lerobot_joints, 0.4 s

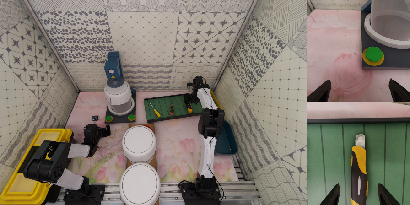R joints -4 137 126 -57 -5 -12, 555 -332 84, 37 5 -93, 14 -99 0, 61. L joints -7 89 21 40 -10 -4, 370 288 57, 87 6 -49, 7 -100 0, 92. Camera -110 -44 889, 63 -2 -77, -2 -100 1
{"right_j1.pos": -4.3, "right_j2.pos": 136.9, "right_j3.pos": 126.4, "right_j4.pos": -57.4, "right_j5.pos": -4.7, "right_j6.pos": -11.9, "right_grip.pos": 67, "left_j1.pos": -7.0, "left_j2.pos": 89.4, "left_j3.pos": 20.7, "left_j4.pos": 39.8, "left_j5.pos": -10.3, "left_j6.pos": -4.2, "left_grip.pos": 100}

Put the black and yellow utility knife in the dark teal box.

{"right_j1.pos": -4.4, "right_j2.pos": 137.2, "right_j3.pos": 118.2, "right_j4.pos": -48.3, "right_j5.pos": -4.5, "right_j6.pos": -10.9, "right_grip.pos": 64, "left_j1.pos": -7.0, "left_j2.pos": 89.4, "left_j3.pos": 20.7, "left_j4.pos": 39.8, "left_j5.pos": -10.3, "left_j6.pos": -4.2, "left_grip.pos": 100}
